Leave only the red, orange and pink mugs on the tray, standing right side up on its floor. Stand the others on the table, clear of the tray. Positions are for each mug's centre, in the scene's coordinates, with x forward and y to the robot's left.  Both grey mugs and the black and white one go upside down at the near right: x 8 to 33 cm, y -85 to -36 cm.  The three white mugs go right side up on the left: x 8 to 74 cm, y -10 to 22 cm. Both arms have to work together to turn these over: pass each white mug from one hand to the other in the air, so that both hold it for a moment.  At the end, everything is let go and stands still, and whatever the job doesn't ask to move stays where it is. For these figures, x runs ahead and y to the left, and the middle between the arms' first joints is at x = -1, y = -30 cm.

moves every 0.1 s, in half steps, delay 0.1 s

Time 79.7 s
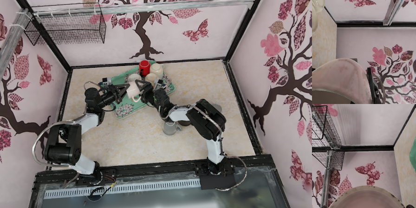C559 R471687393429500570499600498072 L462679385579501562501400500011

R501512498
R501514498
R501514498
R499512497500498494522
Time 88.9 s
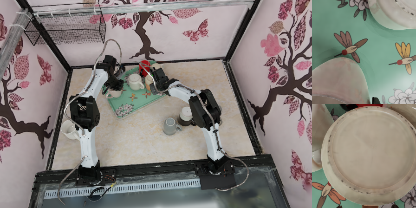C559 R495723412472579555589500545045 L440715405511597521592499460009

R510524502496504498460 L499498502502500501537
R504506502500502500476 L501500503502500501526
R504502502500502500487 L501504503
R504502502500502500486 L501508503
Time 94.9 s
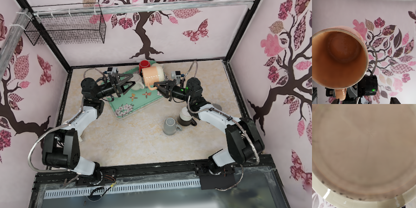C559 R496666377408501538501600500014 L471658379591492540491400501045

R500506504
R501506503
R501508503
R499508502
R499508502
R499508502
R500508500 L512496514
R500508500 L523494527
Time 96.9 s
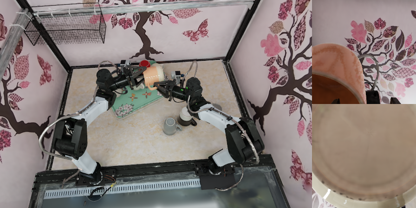C559 R496666378408502538501600499014 L487656389592492539491400500045

L511494515
L505494513
L502494512
L500494511
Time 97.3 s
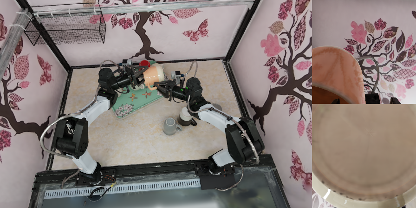C559 R496666378408502538501600499014 L488656389592492539491400500045

L499494508
L499494508500496500460
L500496506500496500460
L500494504501498498475
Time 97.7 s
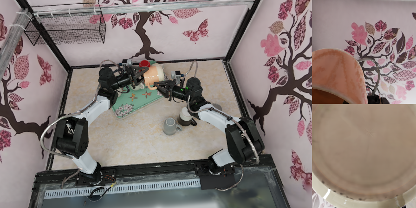C559 R496665378408500538500600499014 L488657390591493540492400500011

R500508500 L497486501500498496489
R500508500 L497486501500498496490
R500508500 L500486500499498497490
R500508500 L499488502
R500508500 L497488501
R500508500 L500488500
R500508500 L500488500
R500508500 L499488502
R500508500 L497488501
R500508500 L498488499
R500508500 L498490499
R500508500 L498490499
R500508500 L497490501
R500508500 L498490499
R500508500 L498490499
R500508500 L498490499
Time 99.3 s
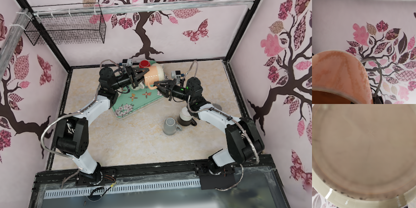C559 R496665378408500538500600499014 L489657390591493540493400500011

R500508500 L498490499
R500508500 L498490499
R500508500 L498490499
R500508500 L498490499
R500508500 L498492499
R500508500 L498492499
R500508500501500498530 L498492499
R500508500501500498530 L498492499
R501508498494500500524 L499490497
R501504498484500506500 L504490486522508505492
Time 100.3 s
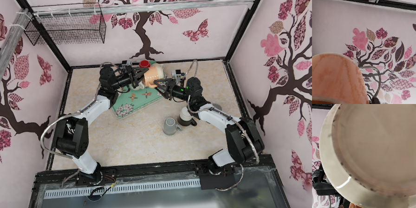C559 R496665378408501539504600508044 L488657392589495544489401511009

R499506497480500507500 L504490486524508506492
R499506497479500509500 L504490486524508506492
R499506497479500509500 L504490486524508506492
R525508491484500502500 L485494483521508511492
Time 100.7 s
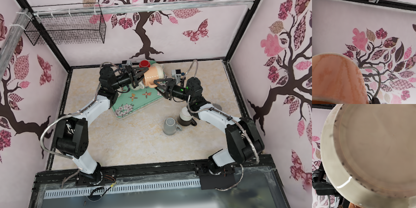C559 R496666378408501538503600505044 L488656392590494543490401506009

R549510486491502496500 L465500481517510516492
R552522505500502480500 L458518482512514529492
R551532532509506467500 L448536489504512541492
R530544554515504459500 L455560498500512552492
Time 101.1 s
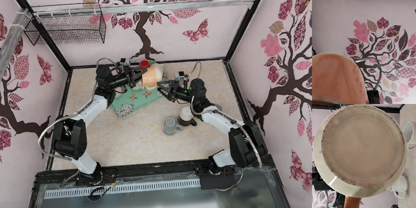C559 R503672379409512540514599502044 L482651389593498538501400493009

R511532561523502455500 L471596497490516561492
R500522567530500454500 L483632495479518565492
R500522572531502452500 L483656493474518567492
R503508555525504467506 L486658492468514551492
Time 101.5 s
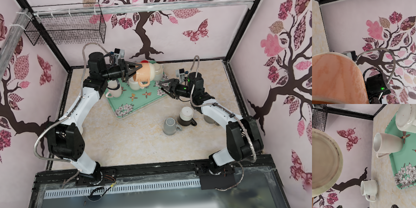C559 R503679386413527540534594510044 L480650390592516535523404483009

R507496535519504482506 L487652490463510537492
R506498542520504478500 L483650489464510539492
R502502562526504470500 L482638492469514548492
R499508580530506460509 L479636493474516556492
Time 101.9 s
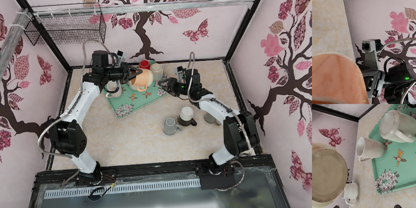C559 R503683390417537542547587516050 L479660391588533532539409486009

R500514582531506457509 L476644485472518562492
R501518581532506455513 L475654472468520565492
R501506559527504468509 L480642465465518548492
R499506558527504468505 L482640460464518550492
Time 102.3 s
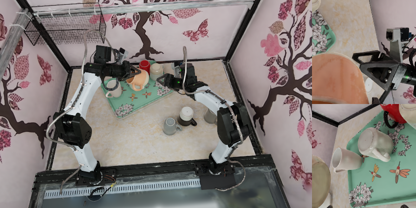C559 R504691401428550548566571524066 L475669395577556532563424483009

R499506565528504464509 L483638458465520553492
R495506580530506459508 L485636463467522558492
R495512585532506455513 L481640462467522562492
R497514584532506455509 L475646457464520565492
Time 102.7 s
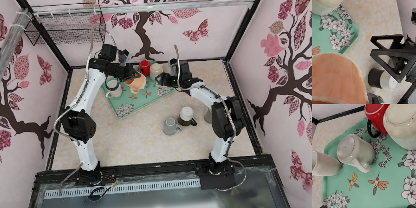C559 R503697410440559554579552531081 L475676396563572529578441478009

R501516585533508453513 L470648453462520569492
R501514585533508453509 L466646451462520569492
R500512587533508453506 L464644450463520571492
R500510587535508454500 L462642447463520571492
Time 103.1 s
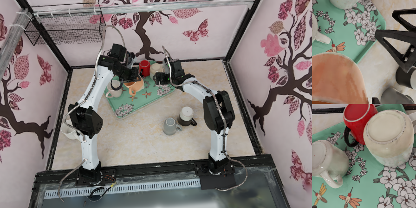C559 R502704419454566560589530535092 L474685397545585527589461475009

R502508588535508454500 L460642446462518569492
R502510588535508454500 L458642445461516566492
R503494566526508470500 L458642445462514554492
R503480545520508484500 L458638445461510540492
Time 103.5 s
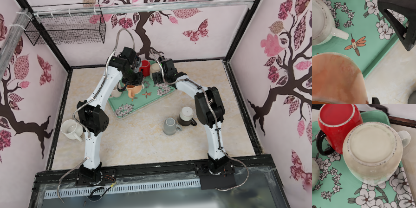C559 R502712429471568567593503538092 L473696397525594525594483471009

R503466529515506495500 L460632444463508532492
R497458527514506502500 L464614446463508526492
R494458526513506505500 L470600448467508521492
R494460524512506507500 L472592447468508519492
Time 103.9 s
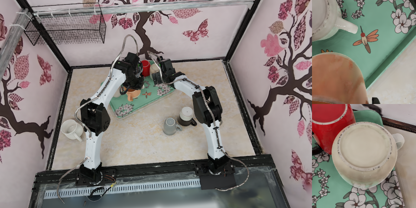C559 R503710431473567569593498537092 L472703398521595523595487471009

R494470519510504506500 L471596445466506518492
R495482513507504505500 L471590440466506518492
R496490509505502504500 L472584443468506519492
R495492507502502505500 L471576440466506518492
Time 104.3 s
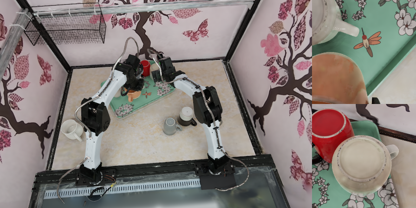C559 R503708432474564572593498536092 L472708398520595523595487471009

R497498503 L472574438466506518492
L470578437466506518492
L471578436466506518492
L470576433464506518492
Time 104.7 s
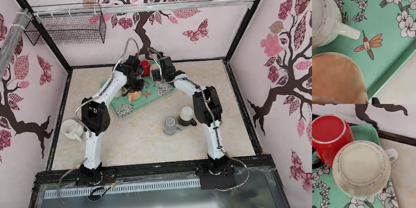C559 R502707433473564572594500535092 L472709399520595523595487471009

L471566436466506518492
L471562436466506518492
L471564434466506518492
L470562433466506518492
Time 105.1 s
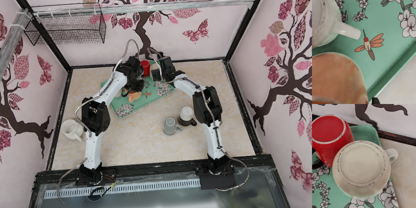C559 R502707433473564572594500535092 L472710398520595523595487470009

L473558436467506517492
L478544445470504514492
L482532455476504511492
L485530463479502509492
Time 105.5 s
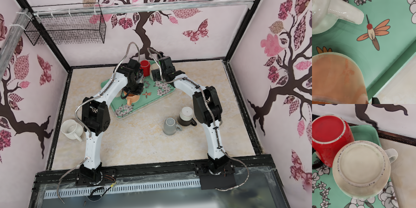C559 R502707433473564572594500535092 L470714394516597516594489469009

L489524469482500506492
L492514477488500504492
L495506485492500503492
L499502493
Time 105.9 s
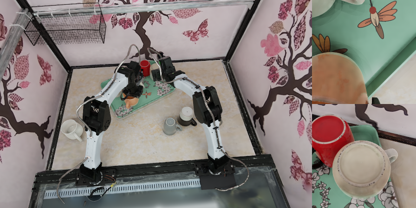C559 R502707433473564572594500535092 L468717391513599509595490469009

hold
hold
L502494505
L502492505
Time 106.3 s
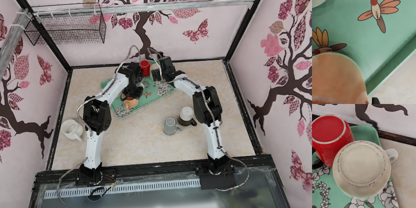C559 R502707433473564572594500535092 L468718390513599507595490469009

L502492505
L502492505
L502492505
L502494505
L501496503
hold
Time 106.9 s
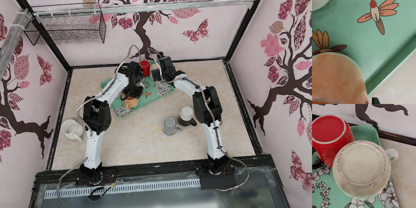C559 R502707433473564572594500535092 L468717390513599508595490469009

hold
R493512512
R486524522
R480536543
R475540555
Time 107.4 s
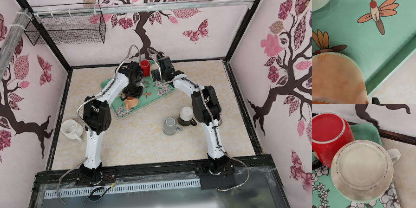C559 R501712436473564572594500535092 L468717390513599508595490469009

R475536559
R479534556
R485526546
R489518537
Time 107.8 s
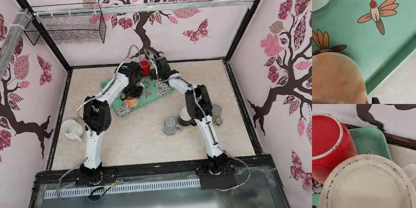C559 R496719445473563572594500535092 L468717390513599508595490469009

R494510524
R499502517
R505498509
R507496505
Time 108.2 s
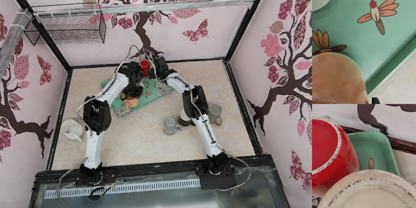C559 R494721448472563572593500535092 L468717390513599508595490469009

R507496505
R507496505
R507496505
R505496504
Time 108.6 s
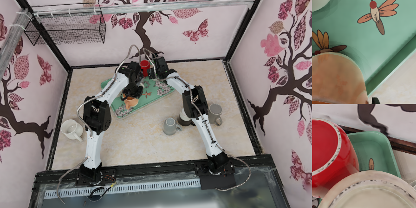C559 R494721448472564572593500536092 L468717390513599508595490469009

R506498502503500499460 L500500500501500498538
R506500502503500499460 L500500500501500498538
R502500501501500498460 L500500500501500498527
R502500501501500498460 L498500495
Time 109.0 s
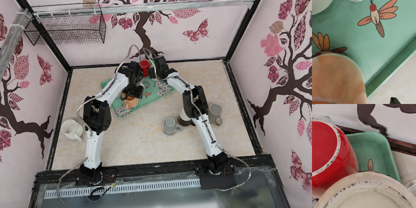C559 R495721448472564572593500536085 L469717391513599509595490469045

R504500502500500500460 L498500495
L497502492
L493474491
L489446489498496499500
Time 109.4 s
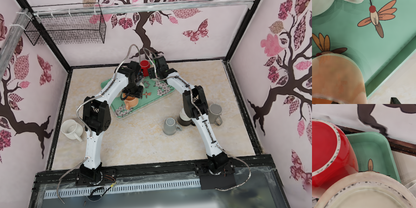C559 R495721448472564572593500536085 L468717391513599510595490469045

L491446490
R505478489 L491438490505486487500
R509458480 L488444486507476477500
R510432465495500513490 L485448485507466468500
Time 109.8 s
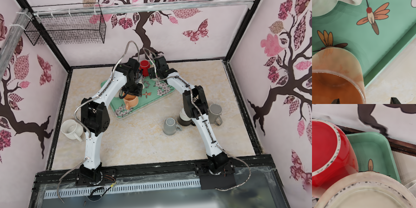C559 R495721447472564572593500537085 L467707388518597513595486473045

R509406452489500526490 L487448495512460462500
R501386446486500539490 L490450502515458459500
R488366445485500552490 L494452504516458457500
R472350447490500561490 L497448507515460454500
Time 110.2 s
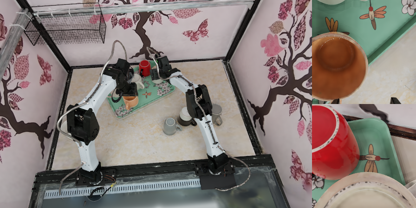C559 R498718439466570562593515534085 L463699384530592524595471491045

R467356465498500551490 L502464516513472464500
R461348464501500555490 L502462516512474462500
R458344461501500559490 L499462513513474460500
R464360467503500549490 L499474508508478466500
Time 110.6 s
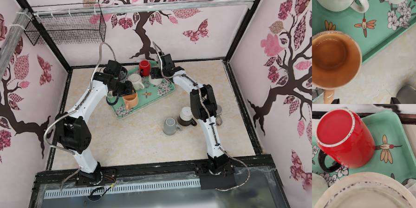C559 R496712433456569557590533530085 L462694383539586533591459500045

R459348468505500554490 L498460510511476463500
R463356485512500544490 L506468518510484472500
R459350470509498551490 L498466510510482465500
R463360480513498542490 L499474513509486473500
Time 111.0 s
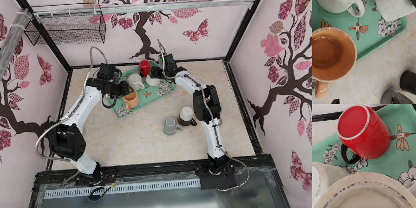C559 R494706428446566553584549524085 L461689382547578541584446508045

R457350467509498551490 L495466507510482465500
R460358477514498543490 L501470513509488473500
R454350461511496552490 L496462509511486463500
R457358473514496543490 L500470515510490472500
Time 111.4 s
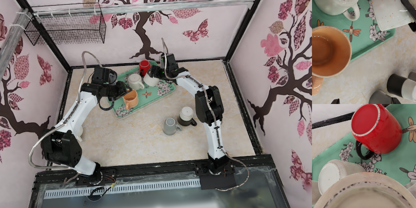C559 R492702424440561551577561518085 L459686381552571547576436512045

R454350461511496552490 L495464507511488463500
R456358471516494544490 L501468513510492472500
R448354454511494552490 L497460507513490464500
R452360465516494544490 L499464513512492472500
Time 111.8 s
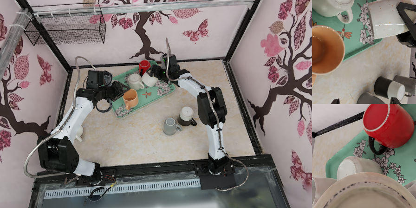C559 R490698421434556550570570514085 L458683380557563552567427514045

R447352452512494553490 L495460507513490464500
R455358464516494546490 L499464513512492472500
R449350450512494553490 L494458508514492462500
R457356462516492546490 L497462512512496470500
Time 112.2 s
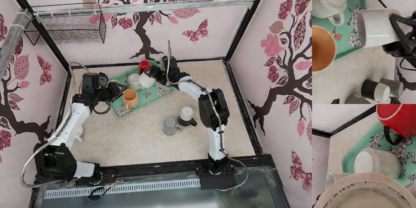C559 R487695416428550548560579508085 L457679378561554558556419516045

R453352448512494553490 L493454506514496462500
R458358461517492546490 L498460510512500470500
R453354446512494553490 L494452504515500463500
R459358459517492546490 L499460508514500471500
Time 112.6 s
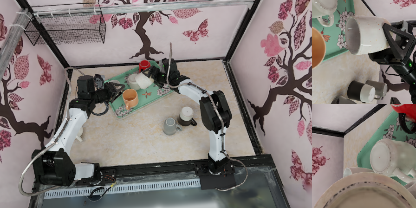C559 R483691410422542547548588502085 L454675377566542562542410515045

R454352444514494554490 L495452502515500463500
R462356456517494546490 L498458506514502471500
R469364465520494539490 L499466508511502479500
R465356455517494546490 L496456505514504471500
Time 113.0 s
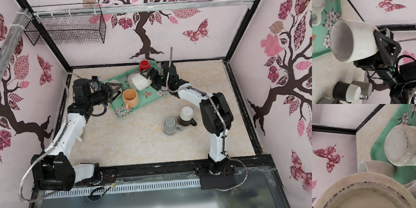C559 R480688406419535546539592498085 L453672376569532564531406513045

R471362462520494541490 L497464503512506477500
R465360444516494550490 L490458498515506469500
R469362455519494543490 L497460503514506478500
R475364461520494539490 L497466501514506482500
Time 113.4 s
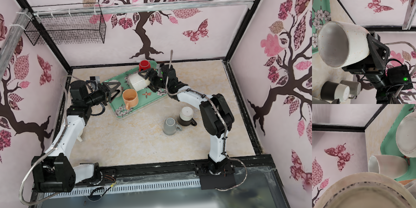C559 R476686401415528545528596493085 L452669376573521565519402511045

R474360459521496543490 L496460500514508478500
R474358452519496547490 L493460497515510474500
R477366456519496543490 L494466500513508479500
R475362457520498541490 L496464498514510482500
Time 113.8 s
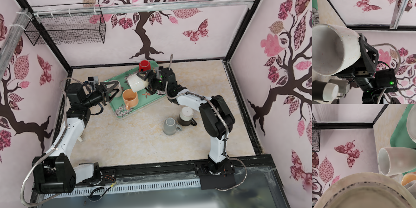C559 R474684397413522544519598489085 L451665375576512564509401507045

R481362462522500542490 L496464498514510482500
R488366467523500538490 L494474498511508485500
R492372473523498533490 L494476498511510485500
R493376480524500530490 L494476500511512485500
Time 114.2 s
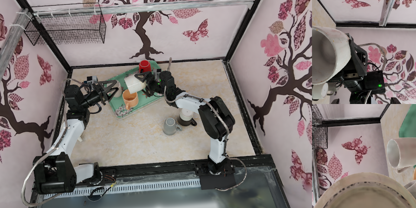C559 R472682395412517544513598487085 L451661374578503562502400503045

R497378481525500528490 L492476499511512483500
R497382481526500526490 L491482501509514484500
R498384480527498524490 L492482499507514483500
R497390481526498522490 L492482499508514486500
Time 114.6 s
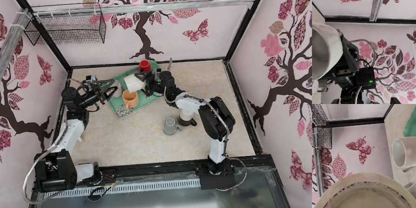C559 R472678395412514545510599489085 L450659373581496558494400501045

R499412487523498518490 L494488500506510490500
R499444493514500513490 L495494502505506493500
R499478502508500506490 L496500505
R498500504 L495506507
